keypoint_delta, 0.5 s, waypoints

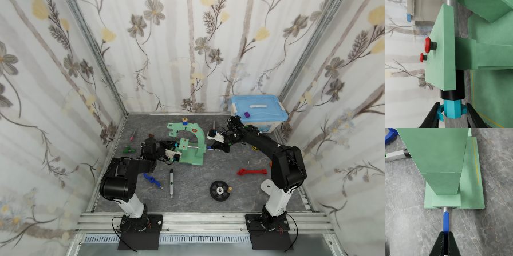R 122 765 483, -68 73 7, 14 4 99, 6. L -109 793 517, 65 35 68, -9 92 -38, 30. Camera 897, 0 78 63, 100 0 0

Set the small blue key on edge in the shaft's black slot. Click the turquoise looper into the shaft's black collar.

R501500498503500508501499496 L501500500503486503501511493
